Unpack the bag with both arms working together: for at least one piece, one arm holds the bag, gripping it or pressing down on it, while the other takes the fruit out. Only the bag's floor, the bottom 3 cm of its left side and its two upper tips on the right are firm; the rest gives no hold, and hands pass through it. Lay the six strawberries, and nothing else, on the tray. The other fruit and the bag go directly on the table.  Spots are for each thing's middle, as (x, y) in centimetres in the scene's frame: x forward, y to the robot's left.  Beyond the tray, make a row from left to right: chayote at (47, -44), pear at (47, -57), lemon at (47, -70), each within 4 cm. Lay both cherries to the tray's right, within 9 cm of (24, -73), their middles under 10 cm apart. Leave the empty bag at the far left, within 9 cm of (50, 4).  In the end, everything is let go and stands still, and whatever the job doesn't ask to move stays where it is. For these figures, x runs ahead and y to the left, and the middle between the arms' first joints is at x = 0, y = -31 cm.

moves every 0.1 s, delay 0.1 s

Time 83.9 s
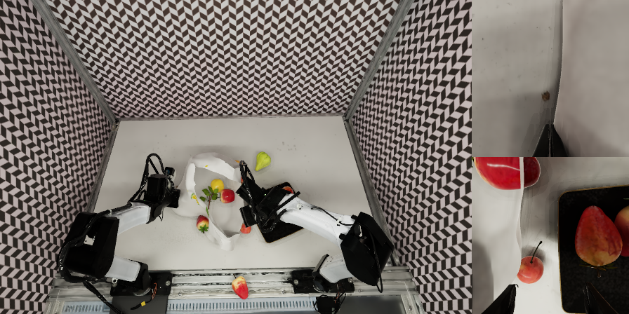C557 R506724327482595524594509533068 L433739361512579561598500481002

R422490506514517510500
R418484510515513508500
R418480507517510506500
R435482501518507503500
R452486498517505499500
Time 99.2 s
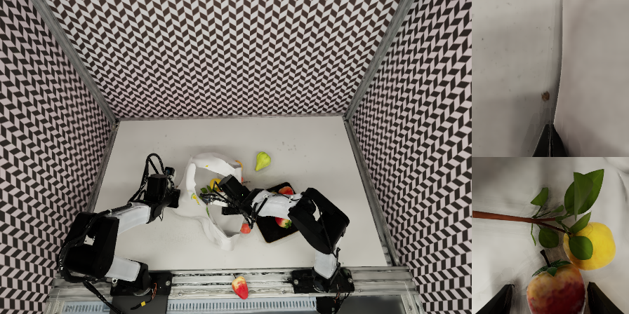C557 R484736354461581544506454589071 L433739361512579561598500481002

R505504501
R504503500
R503502500
R503502499
R502502499
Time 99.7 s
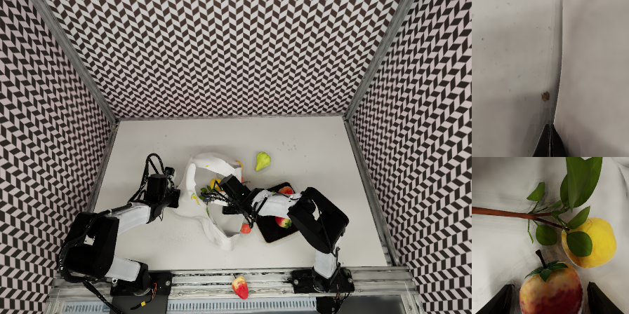C557 R484736354462581544507455589071 L433739361512579561598500481002

R502502499
hold
hold
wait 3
R500499500500499500460
R500500500500499500460
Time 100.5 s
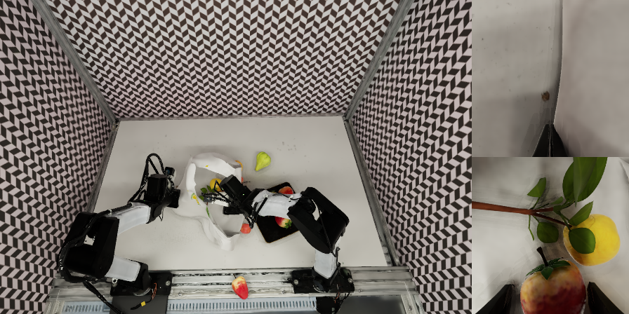C557 R485737354462581544507455589056 L433739361512579561598500481002

R500500499500499500460
R499500499500499500460
R499499499500499500460
R499499499500499500460
R499488497501499501490
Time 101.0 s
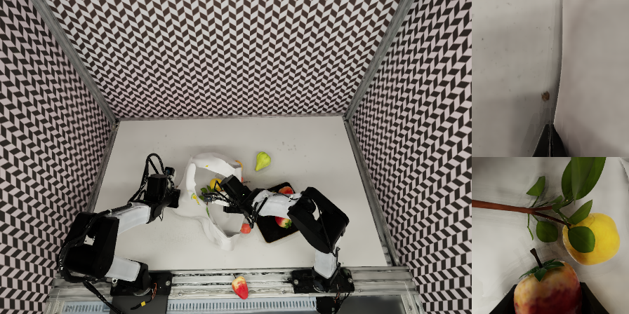C557 R485737354462581544508455589054 L433739361512579561598500481002

R499477495502499503490
R503461487502499503490
R506448480503500503490
R515446477500504503490
R523455474496509503490
R548469474489521504490
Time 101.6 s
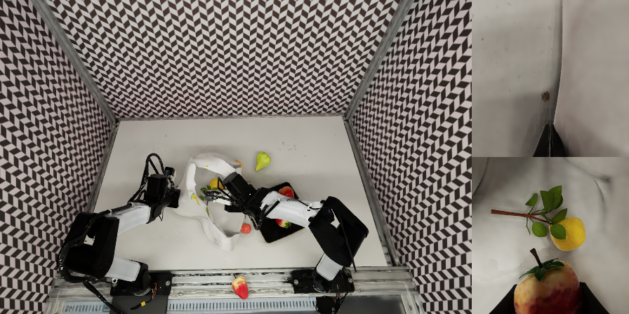C557 R488720349458578547511453588054 L433739361512579561598500481002

R567477473483532505490
R581484474480541509490
R588487478479548512490
R591499479479552514490
R589508478479554516490
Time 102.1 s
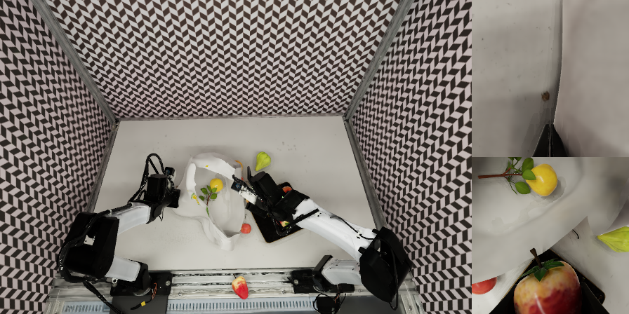C557 R517712343471583548557474578054 L433739361512579561598500481002

R586515477479555514490
R583516476480555513490
R568511478484547510490
R555508479487539508490
R529504484492523506490
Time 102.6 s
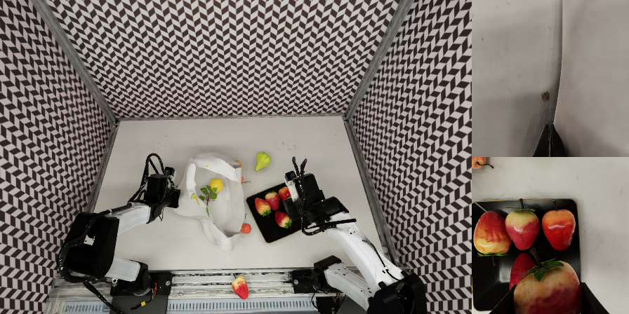C557 R548716338490589545595495531054 L433739361512579561598500481002

R512502488495512504490
R502501492497504502490
R500499494498502502490
R500499496
R499498496
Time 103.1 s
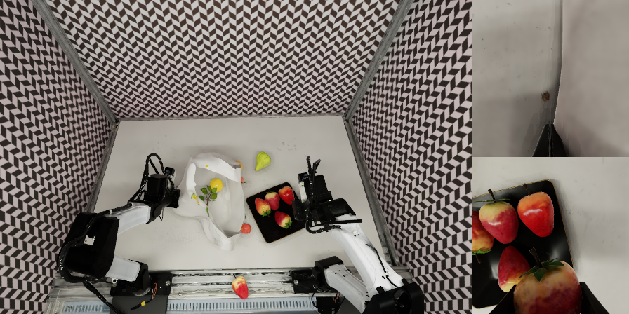C557 R554718335493591541599500517054 L433739361512579561598500481002

R500498497
R500498498
hold
hold
hold
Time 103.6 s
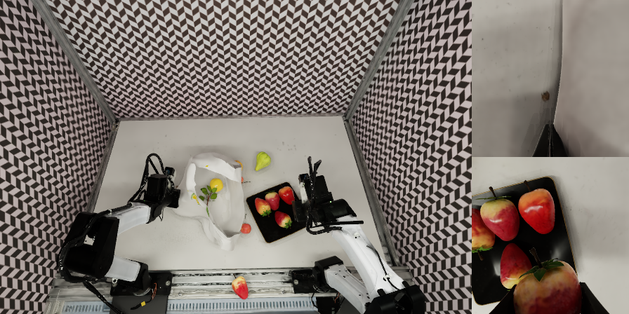C557 R554717334493591540599501516054 L433739361512579561598500481002

hold
R499512505
R499525509
R498539512
R498544516
R497534518505500500490
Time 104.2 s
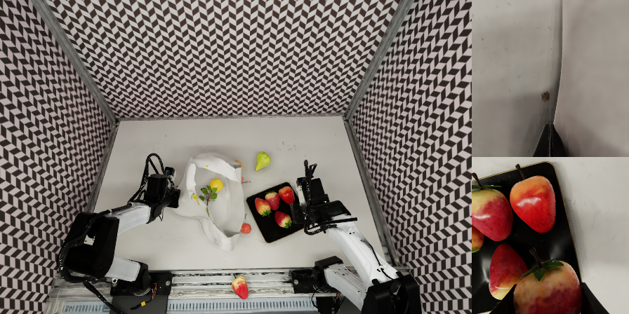C557 R554729334494593536599500516054 L433739361512579561598500481002

R497523520507500501490
R497511519508500501490
R498506517506500501490
R499503512504500500490
R500502508
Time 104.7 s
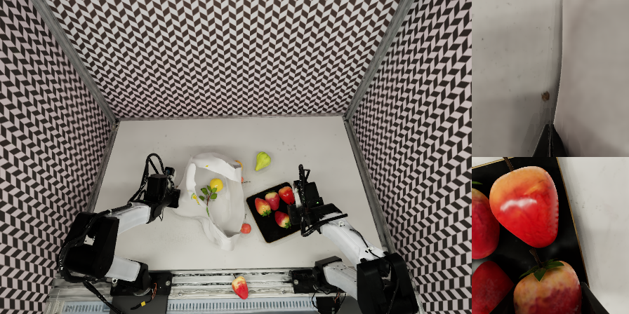C557 R553735338493592539599501516054 L433739361512579561598500481002

R501502505
R501502503
R501502503
R501503502
R502503502
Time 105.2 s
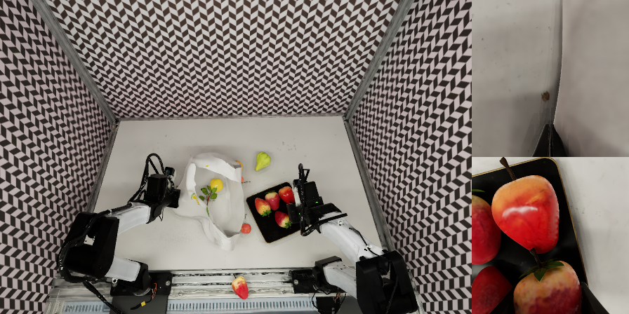C557 R552735339493591540599501516054 L433739361512579561598500481002

R502502501
R502502500
R501502499
R501501499
R501501498
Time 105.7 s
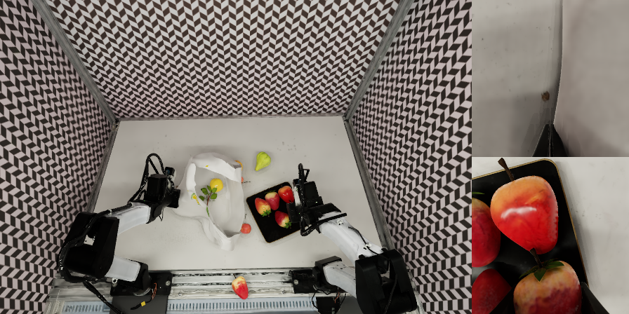C557 R552735340492591541599501516054 L433739361512579561598500481002

R501501498
R501501499
R501501499
R501501499
R501501499
R501501498500500500514
R501501498500500500509
R500501499500500500508
hold
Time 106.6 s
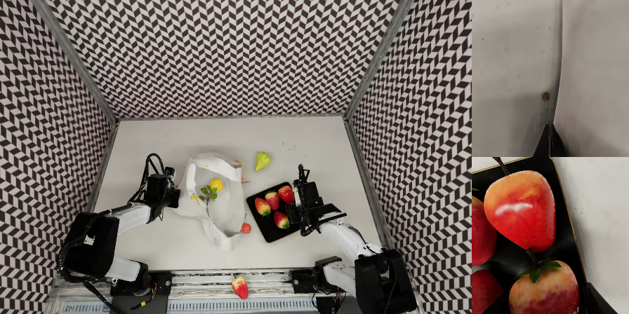C557 R553736339493591540599500516063 L433739361512579561598500481002

R498497502
R498497502
R498497502
R498489502502500501500
R499482502504500501500
R500467499504500501500
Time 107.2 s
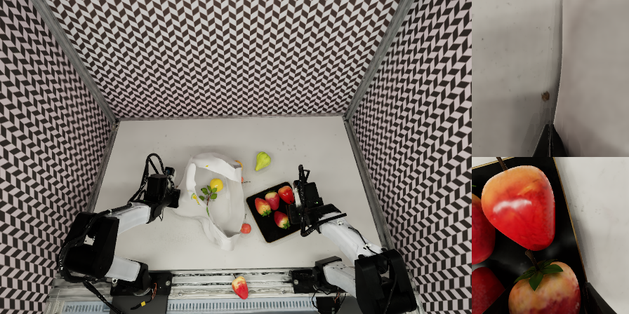C557 R553736338493591540599500516063 L433739361512579561598500481002

R500454497504500501500
R497455494
R494464489499500499500
R478477484501499495500
R463481485504499492500
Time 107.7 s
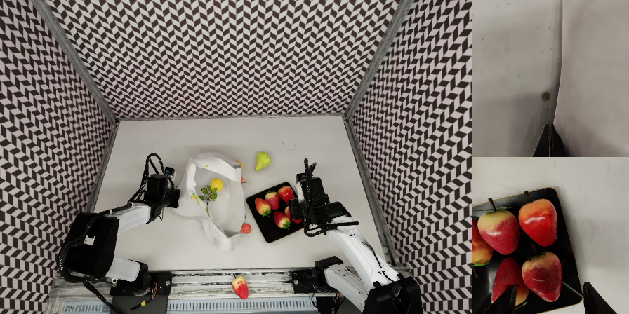C557 R550720337492589545598499519063 L433739361512579561598500481002

R446481490512500490509
R441478499518505489509
R437479508518509490505
R437477517518513493500
R436476525516515497500
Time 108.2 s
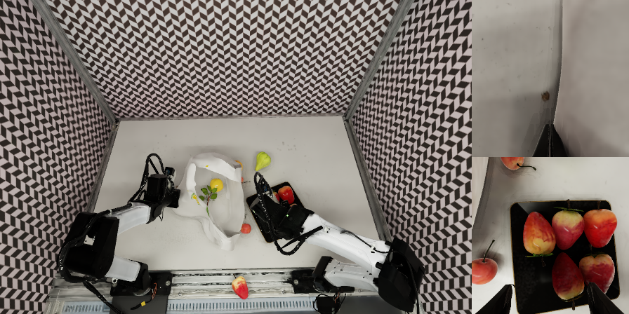C557 R520717332499584554593481531071 L433739361512579561598500481002

R435477527513515499500
R435481527507514501500
R436485528503514502500
R442494531498517505500
R448503533494520507500
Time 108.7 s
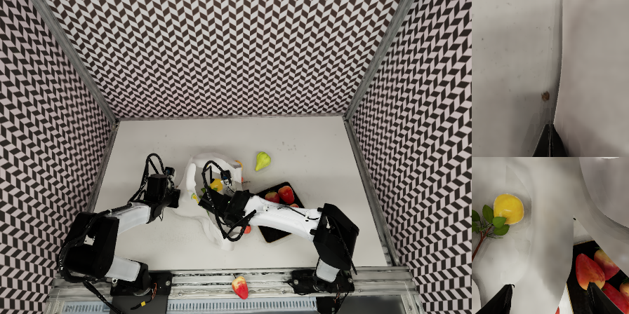C557 R489711344506580560597481516071 L433739361512579561598500481002

R461518537489525511500
R471529540485530514500
R487533536484531514500
R494533528484529513500
R500523510488519508500
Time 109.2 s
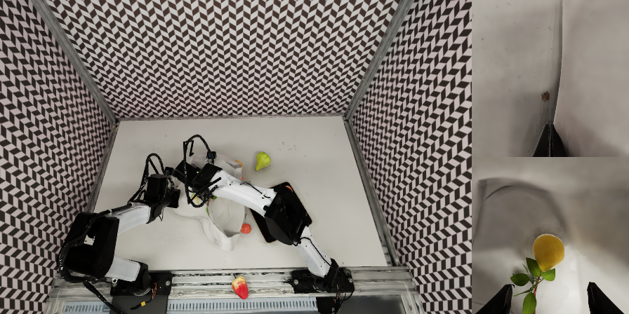C557 R474719362508588546599499485071 L433739361512579561598500481002

R501512499492511504500
R502506494495506501500
R500503495497504501500
R500503497498503500500
R500504497
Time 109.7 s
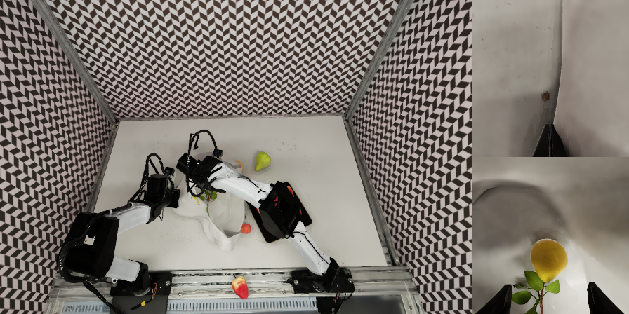C557 R475722363508591540597502476071 L433739361512579561598500481002

R500503498
R501503498
R501502499
hold
hold
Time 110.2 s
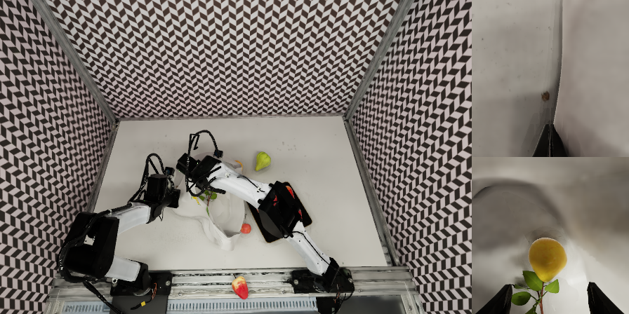C557 R475722363509592539597501474071 L433739361512579561598500481002

hold
R498511504
R497523507
R497535510
R499544512
R501539511
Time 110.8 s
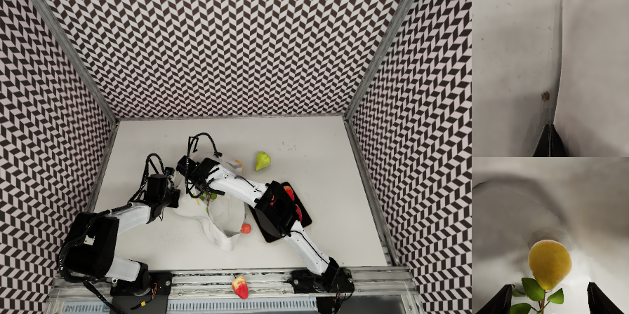C557 R474730363510592538597500474071 L433739361512579561598500481002

R501531510
R501519510
R501512509
R502508507
R503507505
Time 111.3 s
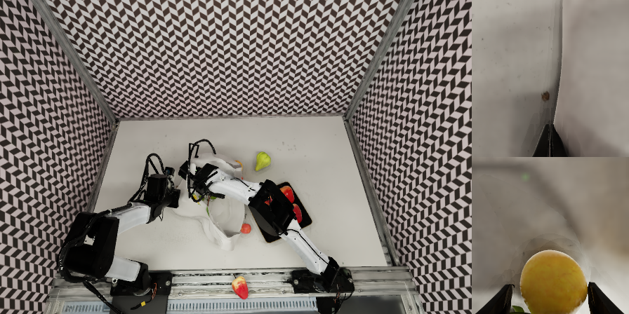C557 R474738365509592539597501474071 L433739361512579561598500481002

R505507504
R506507504
R506507504
R506507503
R505505502
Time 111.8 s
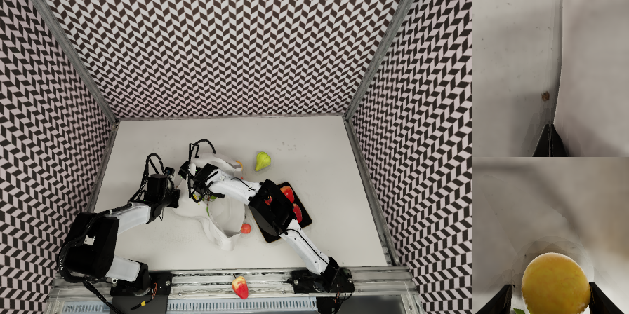C557 R474739366509592539597501474071 L433739361512579561598500481002

R502503501
hold
hold
hold
hold
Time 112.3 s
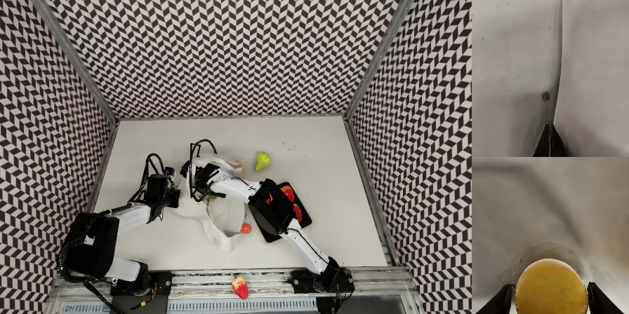C557 R475739366509592539597501475071 L433739361512579561598500481002

R500500500500500500460
R500500499500500500460
R500500499500500500460
R501500499500500500460
R501500500500500500460
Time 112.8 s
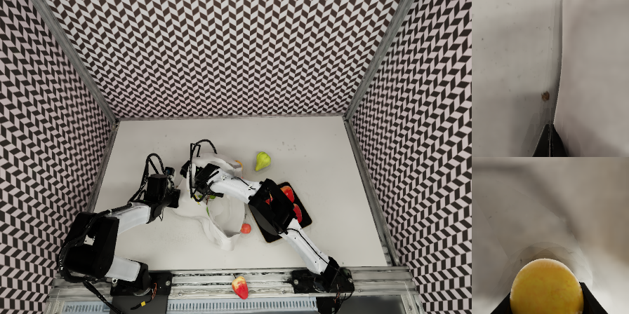C557 R475739366509592539597501475052 L433739361512579561598500481002

R501500500500500500460
R500491499
R499481498501500501490
R498462493
R498443490
R498416486
R495395482504500504490
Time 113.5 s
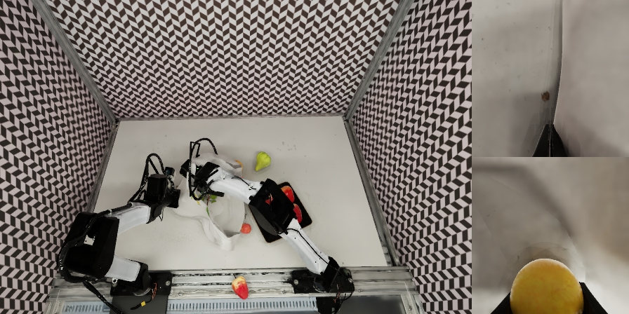C557 R475734365511592537597498475052 L433739361512579561598500481002

R503391475505500505490
R516398469505500503490
R536423463504499499490
R546441462505499498490
R557462462507498497490
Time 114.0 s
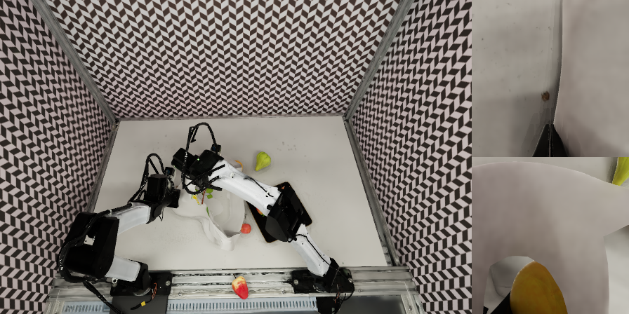C557 R479704355508591540598501478052 L433739361512579561598500481002

R559471465509497498490
R560480481511497501490
R558483498511497503490
R560489518511498505490
R564493534510500505490
